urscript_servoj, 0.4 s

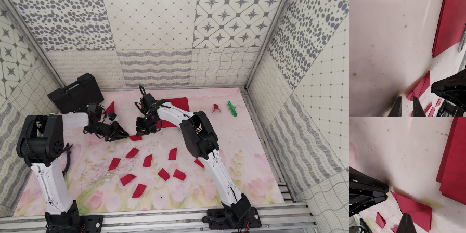R joints 37 141 117 -45 -34 35, 390 94 30, -9 63 -77, 9 -77 -64, 0. L joints -3 120 73 -32 47 -16, 390 159 18, 8 -75 -66, 11 -65 75, 15. Camera -106 -68 794, 62 -3 -79, -5 -100 0
servoj([0.6375, 2.4624, 2.0406, -0.7776, -0.5855, 0.6040]) # right
rq_move(255) # right
servoj([-0.0558, 2.0975, 1.2820, -0.5633, 0.8206, -0.2791]) # left
rq_move(214) # left

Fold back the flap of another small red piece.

servoj([0.6397, 2.4533, 2.0033, -0.7371, -0.5786, 0.6262]) # right
servoj([-0.0773, 2.1090, 1.2722, -0.5188, 0.8079, -0.3068]) # left
rq_move(212) # left
